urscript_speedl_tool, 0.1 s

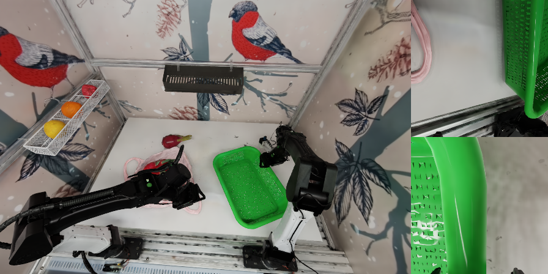R 309 735 425, -17 98 11, 94 13 32, 49. L -34 663 224, 59 80 10, 79 -60 13, 56. Camera 814, 0 77 64, 100 0 0

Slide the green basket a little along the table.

speedl(in_tool([-0.006, -0.002, 0.007, 0.00, 0.00, 0.00]), a=5) # right
rq_move(136) # right
speedl(in_tool([0.000, 0.000, 0.000, 0.00, 0.00, 0.00]), a=5) # left
rq_move(97) # left
